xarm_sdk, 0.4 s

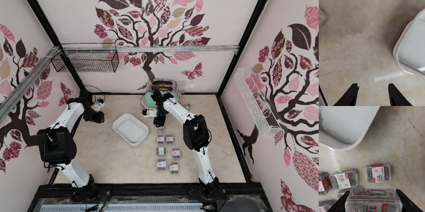R 391 -52 115, 7 18 -98, 99 -17 4, 68. L 389 328 144, 25 -6 -97, -25 -97 -1, 45. Camera -129 -60 899, 64 0 -77, -1 -100 -1
right.set_servo_cartesian([390.7, -51.9, 115.1, 177.9, -10.8, 80.9])
right.set_gripper_position(619)
left.set_servo_cartesian([388.6, 328.4, 143.8, -179.6, -14.6, -14.6])
left.set_gripper_position(408)

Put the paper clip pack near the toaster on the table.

right.set_servo_cartesian([423.9, -134.3, 61.6, 177.3, -9.0, 91.3])
right.set_gripper_position(510)
left.set_servo_cartesian([388.8, 328.5, 143.8, -179.6, -14.7, -14.6])
left.set_gripper_position(402)
